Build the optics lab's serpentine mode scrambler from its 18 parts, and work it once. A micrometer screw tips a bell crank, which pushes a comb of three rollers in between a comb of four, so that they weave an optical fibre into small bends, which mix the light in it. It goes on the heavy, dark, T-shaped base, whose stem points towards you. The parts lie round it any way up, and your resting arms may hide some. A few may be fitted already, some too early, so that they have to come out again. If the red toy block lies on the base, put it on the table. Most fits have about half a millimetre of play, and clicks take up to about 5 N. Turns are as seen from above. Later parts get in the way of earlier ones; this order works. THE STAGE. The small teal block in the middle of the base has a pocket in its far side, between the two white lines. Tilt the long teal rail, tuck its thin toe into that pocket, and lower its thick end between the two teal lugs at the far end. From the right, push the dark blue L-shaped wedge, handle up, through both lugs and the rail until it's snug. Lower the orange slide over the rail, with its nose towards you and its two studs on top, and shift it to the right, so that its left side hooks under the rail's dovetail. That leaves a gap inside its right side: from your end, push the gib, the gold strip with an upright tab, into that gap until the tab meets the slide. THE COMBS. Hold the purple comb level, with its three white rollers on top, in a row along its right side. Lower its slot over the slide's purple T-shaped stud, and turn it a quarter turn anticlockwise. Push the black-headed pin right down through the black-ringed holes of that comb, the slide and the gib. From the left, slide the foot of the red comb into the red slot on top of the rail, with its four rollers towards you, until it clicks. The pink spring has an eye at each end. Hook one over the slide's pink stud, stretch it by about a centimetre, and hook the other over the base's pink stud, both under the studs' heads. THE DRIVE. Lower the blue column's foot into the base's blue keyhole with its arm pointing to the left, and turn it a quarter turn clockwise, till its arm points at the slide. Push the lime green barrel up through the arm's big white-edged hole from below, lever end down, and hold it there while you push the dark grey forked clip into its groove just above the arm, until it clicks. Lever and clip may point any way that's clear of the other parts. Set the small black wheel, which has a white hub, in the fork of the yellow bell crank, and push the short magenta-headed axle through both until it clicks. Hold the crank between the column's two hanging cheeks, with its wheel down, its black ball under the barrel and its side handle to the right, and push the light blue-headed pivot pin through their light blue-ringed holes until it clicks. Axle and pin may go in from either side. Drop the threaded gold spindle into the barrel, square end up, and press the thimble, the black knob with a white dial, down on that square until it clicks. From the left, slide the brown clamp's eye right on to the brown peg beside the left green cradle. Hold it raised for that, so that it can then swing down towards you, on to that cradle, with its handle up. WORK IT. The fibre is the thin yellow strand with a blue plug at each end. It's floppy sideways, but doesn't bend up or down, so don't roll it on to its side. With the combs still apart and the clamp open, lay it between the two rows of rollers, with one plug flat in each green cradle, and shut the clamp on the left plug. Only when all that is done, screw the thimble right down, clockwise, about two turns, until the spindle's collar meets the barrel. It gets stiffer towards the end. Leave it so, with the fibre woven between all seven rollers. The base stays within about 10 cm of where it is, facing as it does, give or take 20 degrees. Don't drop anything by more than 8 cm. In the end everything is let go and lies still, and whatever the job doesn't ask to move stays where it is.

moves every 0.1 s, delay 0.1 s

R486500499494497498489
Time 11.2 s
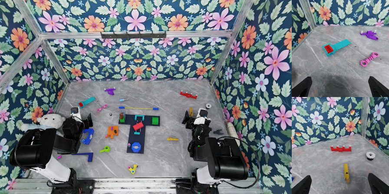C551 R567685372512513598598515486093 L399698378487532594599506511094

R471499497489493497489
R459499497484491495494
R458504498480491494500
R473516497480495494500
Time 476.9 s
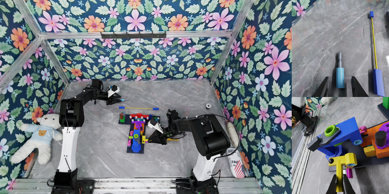C551 R500704337411542480505551586011 L452712419585550517517504402037

L500510501
L500510500
L500509500
L500505500
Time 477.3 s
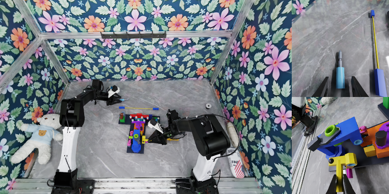C551 R500704337411542480505551586011 L452714419585550517518502402037

hold
hold
hold
L500499500500500500470
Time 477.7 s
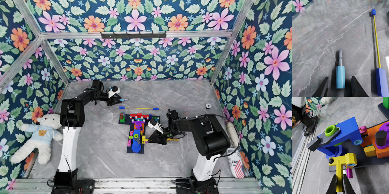C551 R500704337411542480505551586011 L452715419585550517519502402037

L500499500500500500470
L500499500500500500486
L500499500500500500495
L500499500500500500495
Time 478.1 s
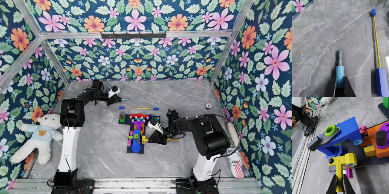C551 R500704337411542480505551586011 L452715419585550517519502402013

L500499500500500500495
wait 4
L500489499
L500479499
L501466491503501500490
L502454484507502500490
L503446480510502500490
L505440479517503500490
L506441478522504501490
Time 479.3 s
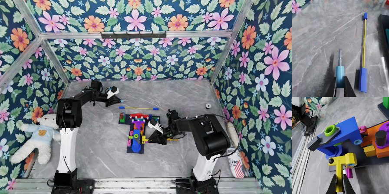C551 R500705337411542480505551586011 L452707412585550517518502402013

L506447475524505501490
L505452473525505502490
L505455472527505502490
L504458473526505501490
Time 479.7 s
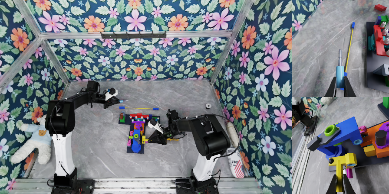C551 R500705337411542480505551586011 L454697400585548520514516402013

L505461472528505501490
L505464471529505501490
L504469474527505502490
L505471473528505502490
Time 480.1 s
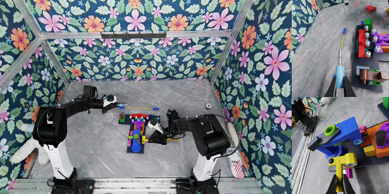C551 R500705337411542480505551586011 L455691388586545525510534406013

L505473471530505502490
L504478473526504501490
L505481473527504501490
L505484473529504501490
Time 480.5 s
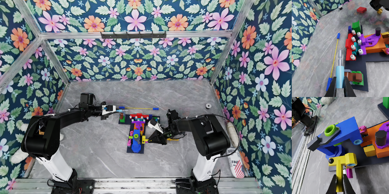C551 R500705337411542480505551586011 L456688377587541529505550414013

L504487474526504501490
L505489474528504501490
L504491475530504501490
L504494475527504501490
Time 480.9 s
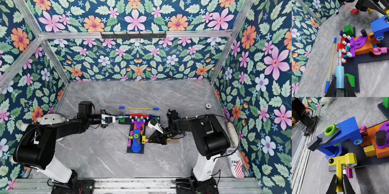C551 R500705337411542480505551586011 L457691365587537532501564423013

L504497475527504501490
L504498478528503500490
L504500477528503500490
L503494488524502500490
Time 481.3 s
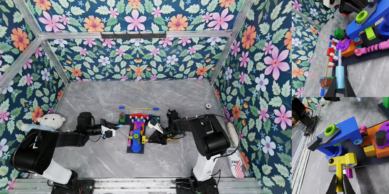C551 R500705337411542480505551586011 L458697353589533533497575434013

L504494497521501500490
L505498501517500499490
L505505497514500500490
L505504497512500500490
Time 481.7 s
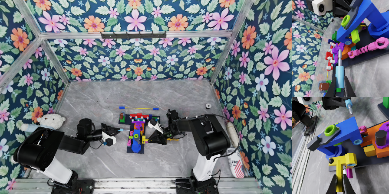C551 R500705337411542480505551586011 L459701350589529534495582442013

L503496501512499499490
L504494504511499499490
L504496504509499499490
L504498503507499499490
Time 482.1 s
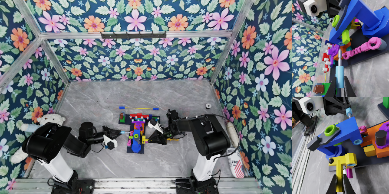C551 R500705337411542480505551586011 L461703349589527536495585447013

L504499503506499499490
L504499503506499499490
L503498503505499499490
L502495503504499499490
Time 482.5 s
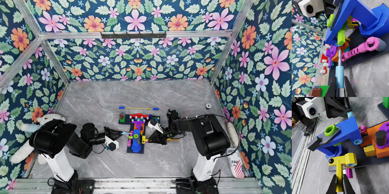C551 R500705337411542480505551586011 L462705349590527535495585448013

L501493503504498499490
L500493503504499499490
L500493503504499499490
L500494503503499499490
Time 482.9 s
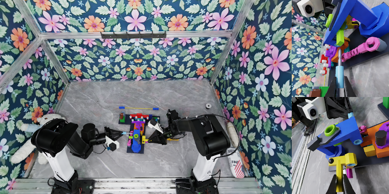C551 R500705337411542480505551586011 L462705349589526536495586450013

L500495502503499499490
L499496501
L500497500
L500499500
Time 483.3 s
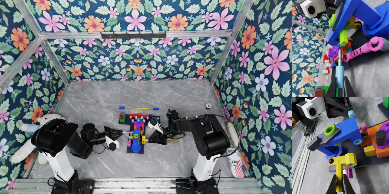C551 R500705337411542480505551586011 L462704350589525537496587452013

hold
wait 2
R498500500
R497500500
R496501500
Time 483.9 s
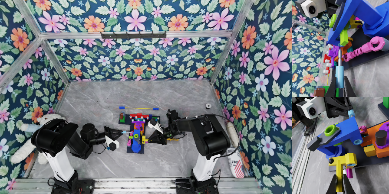C551 R499705337411542480505551586011 L462703350589525538496588452013

R495501502
R495501502
R495501503
R495501503
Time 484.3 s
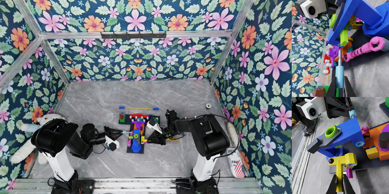C551 R498705336411542480505552585011 L462703350589525538496588452013

R495501503
R495501503
R495501502
R494501503
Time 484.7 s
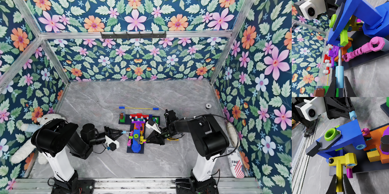C551 R496705336411542479505552585011 L462703350589525538496588452013

R494501503
R494501503
R494501503
R494500503
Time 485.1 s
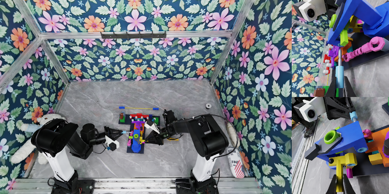C551 R495705336411542479505552585011 L462703350589525538496588452013

R494500504
R494500504
R493500503
R493500504
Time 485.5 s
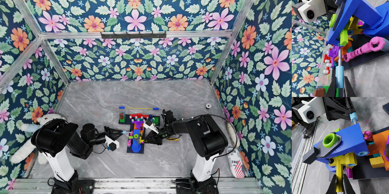C551 R493705336412542480505553585011 L462703350589525538496588452013

R492500503
R492499502
R492499502
R493499502
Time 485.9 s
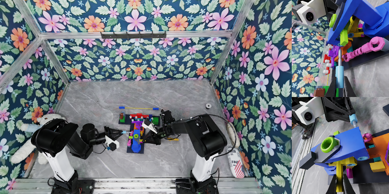C551 R491705337412542480506552585011 L462703350589525538496588452013

R493500502
R494500502
R496499502
R498499502
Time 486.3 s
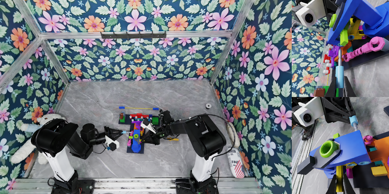C551 R490705337412542480506552585011 L462703350589525538496588452013

R498499502
R498499502
R498499502
R499499502
R499499502
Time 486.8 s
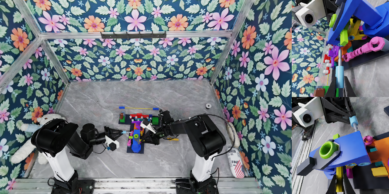C551 R490705337412542480506552585011 L462703350589525538496588452013

R499499502
hold
hold
hold
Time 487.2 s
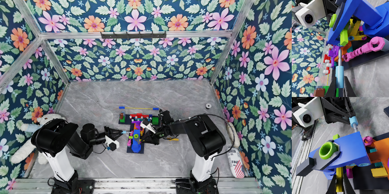C551 R490705337411542480505552585011 L462703350589525538496588452013

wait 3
R499499500504500500490
R499499500507500500490
R499499499510500500490
R500499499511500499490
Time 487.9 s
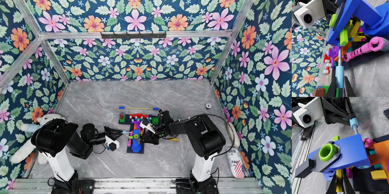C551 R489706337411542481505549587011 L462703350589525538496587452013

R501497501510501499490
R502497503508501499490
R503497504506501499490
R503497504505501499491
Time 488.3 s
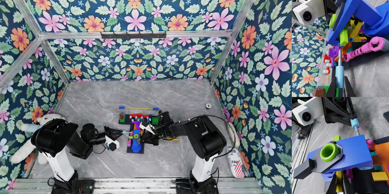C551 R489706337411543483505545589011 L462703350589525538496587452013

R503496504505501499490
R503496504504501499490
R503496505505501499490
R503496505505501499490
R503496506505501499490
R503495507504501499490
R503495507504501499490
R503495507504501499490
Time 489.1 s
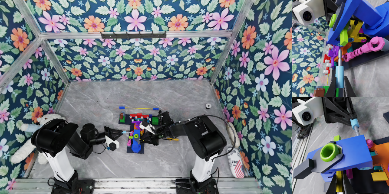C551 R489706337412544483505544590011 L462703350589525538496587452013

R503495506504501500490
R503495506504501500490
R503495505504501500490
R503495505504501500490
R504495505504501500490
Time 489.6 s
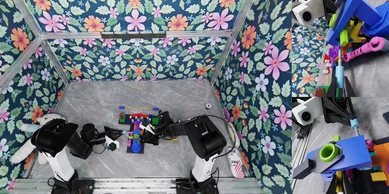C551 R489706338412544484505543590011 L462703350589525538496587452013

R504495505503501500490
R503496503
R502497502
R500497501
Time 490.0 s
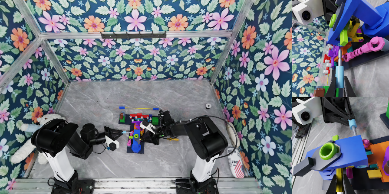C551 R490705338412545485506542591011 L462703350589525538496587452013

R499496500501499501490
R498496500
R498497500
R499496502502500501490
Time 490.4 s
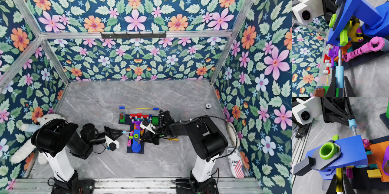C551 R490705338412545485506542591011 L462703350589525538496587452013

R499496504503500500490
R499495505504500500490
R500495506504500500490
R500496505503500501490
R500497503
